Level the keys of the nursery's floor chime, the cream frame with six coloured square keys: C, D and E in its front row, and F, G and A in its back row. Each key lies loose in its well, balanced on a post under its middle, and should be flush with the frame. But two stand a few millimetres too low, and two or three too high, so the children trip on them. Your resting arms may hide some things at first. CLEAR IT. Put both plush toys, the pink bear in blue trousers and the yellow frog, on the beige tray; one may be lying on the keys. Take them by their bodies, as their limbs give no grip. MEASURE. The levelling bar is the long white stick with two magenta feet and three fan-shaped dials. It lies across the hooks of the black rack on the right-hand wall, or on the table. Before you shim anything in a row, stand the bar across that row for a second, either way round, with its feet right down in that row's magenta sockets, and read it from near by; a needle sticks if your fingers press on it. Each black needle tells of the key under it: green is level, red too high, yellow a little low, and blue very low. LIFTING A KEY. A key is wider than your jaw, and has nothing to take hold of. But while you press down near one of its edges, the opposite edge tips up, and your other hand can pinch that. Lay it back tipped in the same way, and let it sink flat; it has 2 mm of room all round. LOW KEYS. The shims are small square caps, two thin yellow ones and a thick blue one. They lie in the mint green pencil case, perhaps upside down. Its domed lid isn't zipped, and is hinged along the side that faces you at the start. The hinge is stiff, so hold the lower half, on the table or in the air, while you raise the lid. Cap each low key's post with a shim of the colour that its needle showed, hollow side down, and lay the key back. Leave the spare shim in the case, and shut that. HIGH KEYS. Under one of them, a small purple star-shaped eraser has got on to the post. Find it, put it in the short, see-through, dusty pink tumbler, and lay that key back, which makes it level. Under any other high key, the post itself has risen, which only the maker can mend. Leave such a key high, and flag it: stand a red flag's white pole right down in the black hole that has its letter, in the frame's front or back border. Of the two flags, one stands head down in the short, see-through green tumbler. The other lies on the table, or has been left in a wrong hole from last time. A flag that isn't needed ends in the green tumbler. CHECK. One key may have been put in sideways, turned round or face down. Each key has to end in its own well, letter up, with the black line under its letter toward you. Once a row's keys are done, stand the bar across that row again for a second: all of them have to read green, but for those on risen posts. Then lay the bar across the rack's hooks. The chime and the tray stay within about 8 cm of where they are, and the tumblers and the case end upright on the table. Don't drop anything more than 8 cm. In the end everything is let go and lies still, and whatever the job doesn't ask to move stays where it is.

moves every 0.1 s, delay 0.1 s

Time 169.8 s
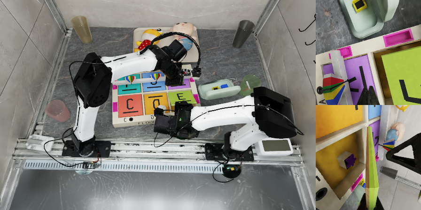C563 R527681342514549586496414550008 L528686372545589511492516402000

R494492437500504496493 L496511471489486502500
R499497442499506496493 L498508471492488501500
R504496450499508497493 L500500475495489499500
R511495472499508498493 L504490481498489496500
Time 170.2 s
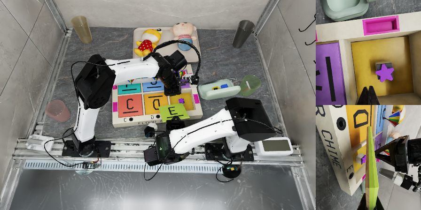C563 R519680323512549587493413550008 L524697361536593502502501400000

R514495487500507497493 L506486484500489495500
R515496496500506496493 L508483492502491495500
R512497497500504495493 L508483499503494495500
R509498498499503495493 L508482505504496495500
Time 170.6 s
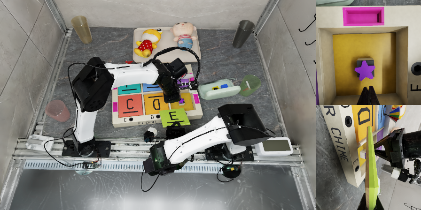C563 R520679320515549586497413549008 L523697356536593501510497400000

R508499498499502495493 L507482506504497495500
R506499498499501495493 L506483506505498495500
R504499498500500497493 L506483506505498495500
R502500498 L506484505504499496500
